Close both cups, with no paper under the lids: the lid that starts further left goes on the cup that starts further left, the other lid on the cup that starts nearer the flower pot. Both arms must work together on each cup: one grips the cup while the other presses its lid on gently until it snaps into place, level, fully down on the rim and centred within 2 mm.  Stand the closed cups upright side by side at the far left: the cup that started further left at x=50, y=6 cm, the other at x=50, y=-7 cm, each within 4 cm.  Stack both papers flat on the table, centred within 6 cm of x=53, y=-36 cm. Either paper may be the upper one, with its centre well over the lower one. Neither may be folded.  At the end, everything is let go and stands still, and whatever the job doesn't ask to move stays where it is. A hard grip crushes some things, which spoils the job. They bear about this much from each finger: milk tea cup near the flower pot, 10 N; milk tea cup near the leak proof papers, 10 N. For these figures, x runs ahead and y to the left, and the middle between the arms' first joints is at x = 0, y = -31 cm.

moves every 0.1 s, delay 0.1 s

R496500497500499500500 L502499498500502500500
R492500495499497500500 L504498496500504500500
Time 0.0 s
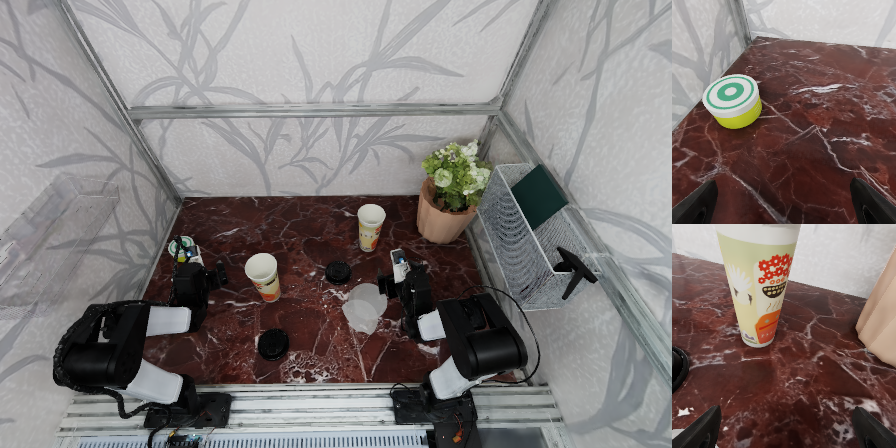C551 R546707372486538592597485521094 L395707371470544585595505531094

R481500487498493501500 L509495490500509500500
R469499480497490501500 L513491485501513500500
R461498474497487501500 L516488483502516500500
R460500473496486502500 L518489482501518499500
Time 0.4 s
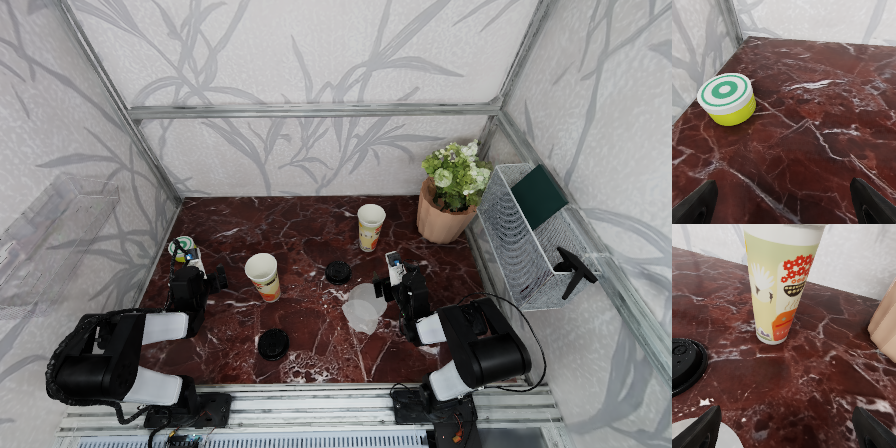C551 R540707369479539590595485528094 L397705368477544587597504524094

R463503472495487502500 L519492482499519500500
R463505472494488502500 L520493481499520500500
R462504471493487501500 L522495480499521500500
R462504471493488501500 L524497479498521500500
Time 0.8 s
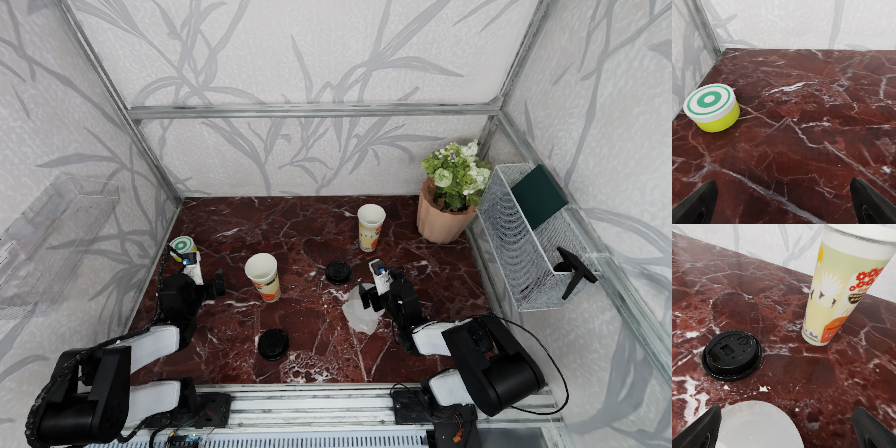C551 R527706361465541584589487543094 L401701363491541591600503508094

R464504472493488501495 L526497478498521499500
R464504473494489500495 L527495478498521499500
R465502474494489500500 L527496476498521499500
R463498476495489501500 L529496475498521499500
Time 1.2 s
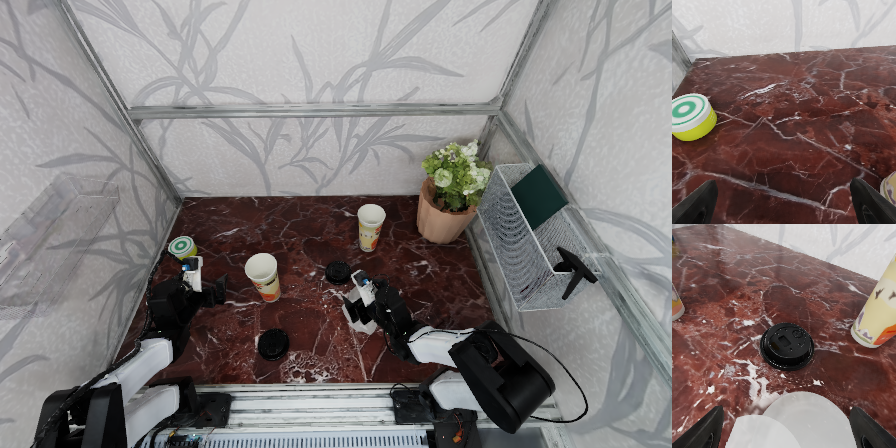C551 R514708351452546575581490558090 L408697357508540591599503490094

R463494478496490501500 L531497474498521499500
R462494478496490501500 L532497473498521498500
R462495478496490501500 L533496473498521498500
R463496478496490501500 L535496472498521497500
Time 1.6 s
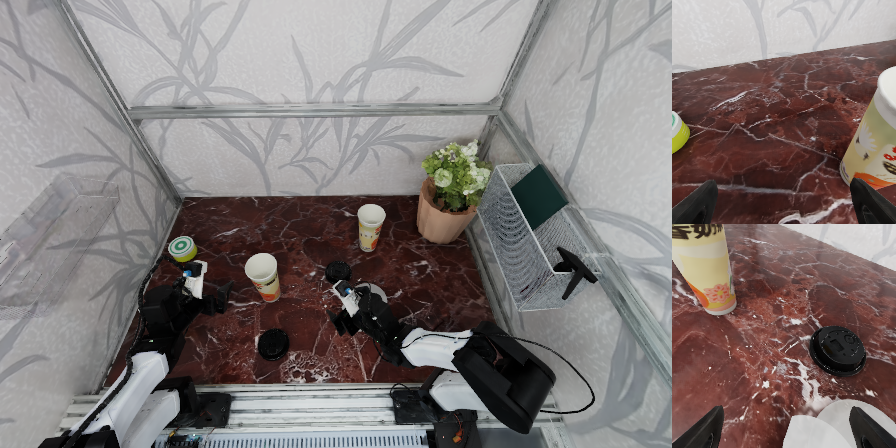C551 R501708342442549565571492570090 L416692351525537589596502472094

R463498478496490500500 L536494472499521497500
R462500477495489499495 L534493475499519497500
R462500476495489499495 L531493477499517498500
R462499476495489499500 L527492480500515498500
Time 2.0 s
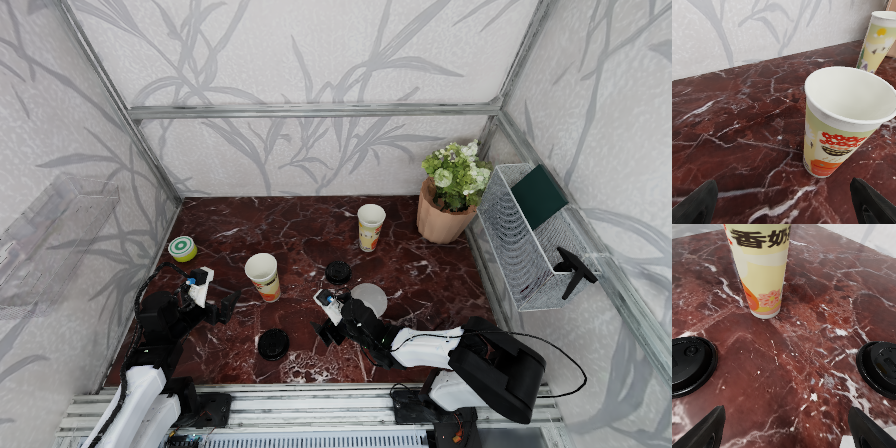C551 R489707335434552554561494579087 L425689344541535584590501456094

R461500475495488498500 L521492484500512498500
R462500475495488498500 L515491489501509498500
R465500477496489498500 L512491492501507499500
R474501481496492499500 L509490494502506499500
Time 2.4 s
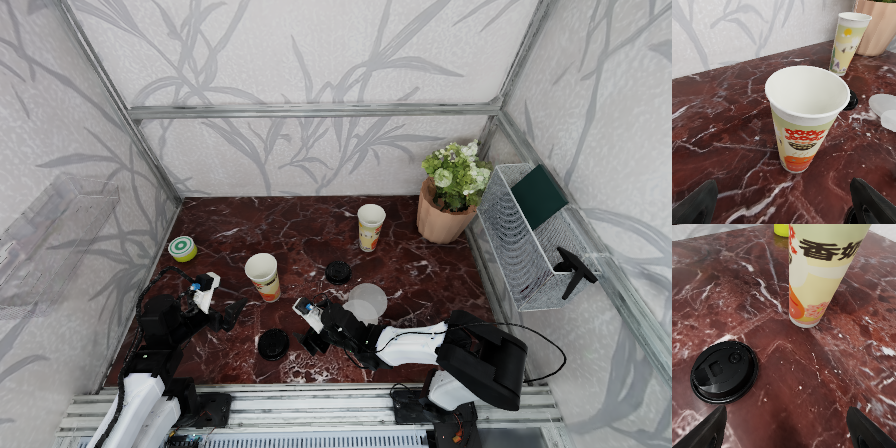C551 R476707327429554544550496586086 L430689340550535579585499447094

R479501484496493499500 L507490496502504499500
R481501486496494499500 L505489498502503500500
R481500487497494499500 L504490499502503500500
R483499487497494500500 L504489499503503500500
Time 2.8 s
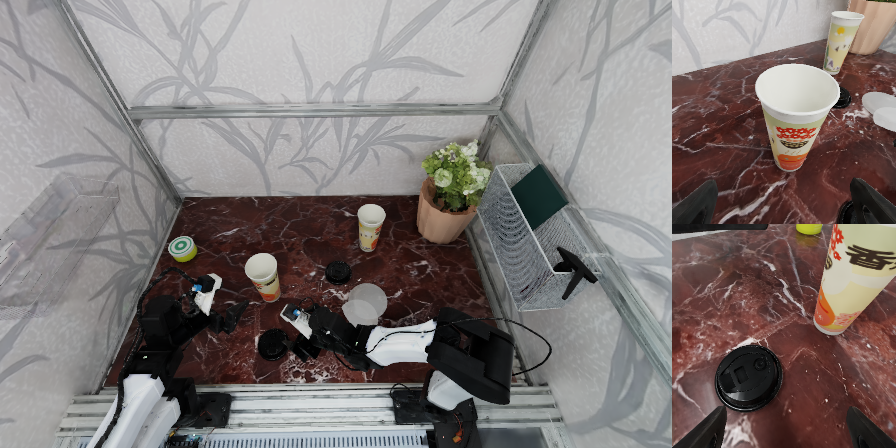C551 R470707323427556538544497590086 L431689339552535578584498445094

R486500489497495500500 L503488500503502500500
R488500490497496500500 L503489500503502500500
R487500490498496500500 L502493500
R487499490498496500500 L501497499
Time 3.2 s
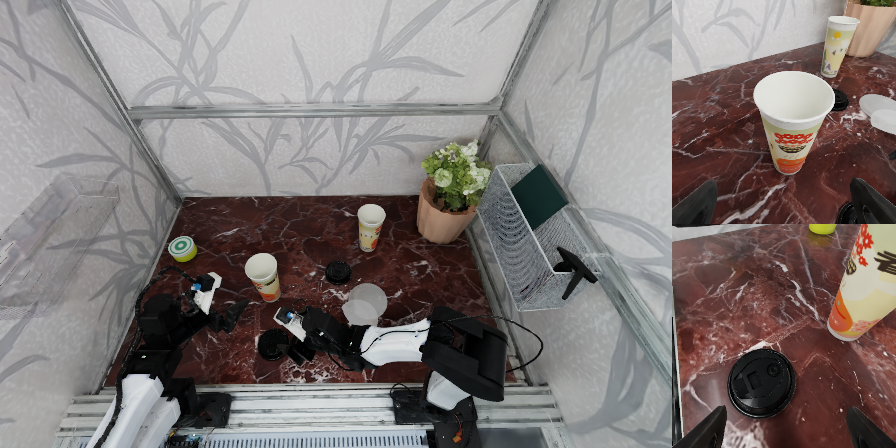C551 R467707321426557534540498591086 L432687339553534578583499444094

R487499490498496500500
R490499492498497500500
R492499494498497500500
R495500495
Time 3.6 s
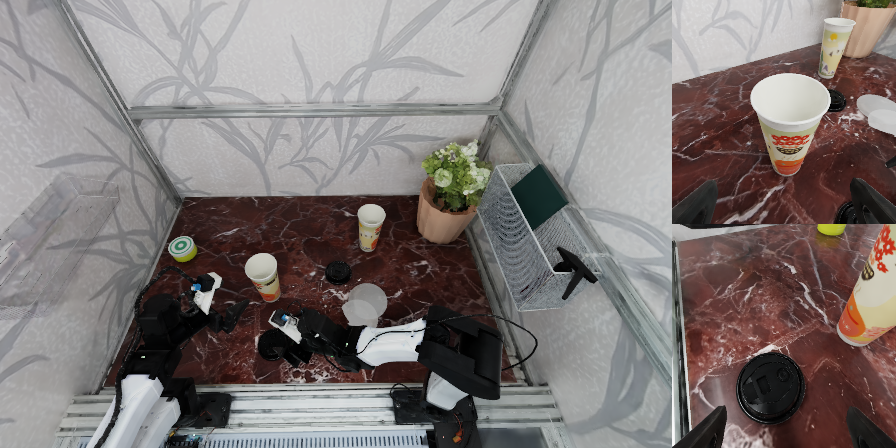C551 R464707319425558532538498592086 L432686339554533577582499443094

R495499496
R495499496
R495499497
R496499497
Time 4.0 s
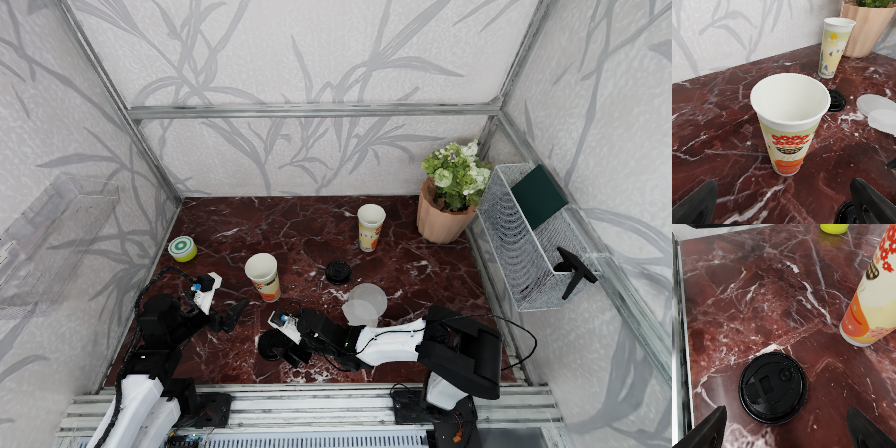C551 R464707319425558531537499593086 L432686339554533577582499443094

R498500497
R499500498
hold
hold
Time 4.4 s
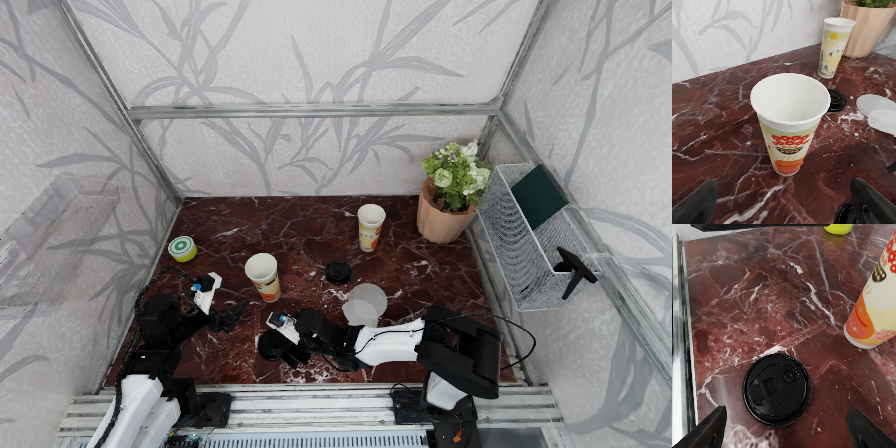C551 R463707318424558530536499593086 L432686339554533577582499443094

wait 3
R497503500 L501501502
R495505500 L503502503
R487511501 L506504507501499499500
R481513503 L508507512
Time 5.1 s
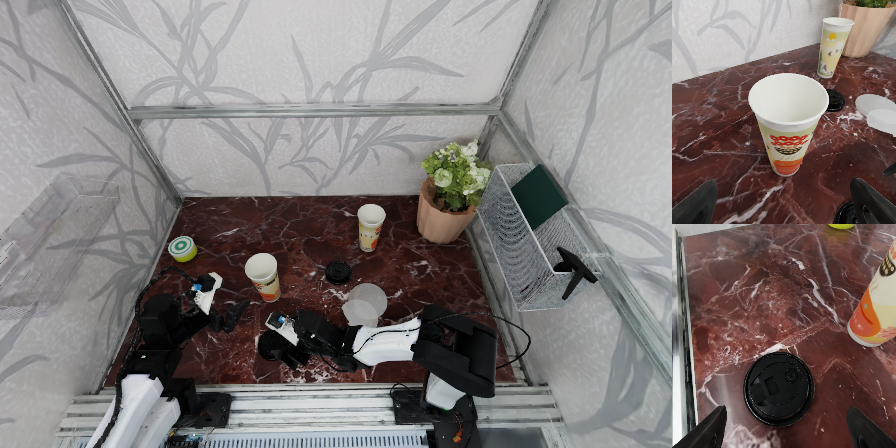C551 R463709317425560529536500593086 L433686339555533577582499442094

R476515505502501503500 L509510517502498498500
R476515505502501504500 L510515520502496498500
R480512506503502505500 L511516522503496498500
R485510507503502505500 L511511523505495497500
